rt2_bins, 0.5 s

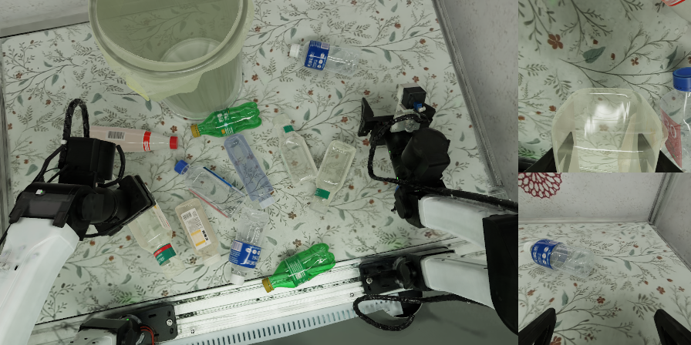R 361 -333 96, 94 -12 -32, -11 -99 4, 94. L 248 225 96, 5 -9 -99, 39 -91 10, 59. Camera 149 -9 771, 17 -3 -98, -20 -98 0

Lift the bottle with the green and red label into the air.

0 128 128 128 128 128 128 0 127 128 128 127 128 127 126
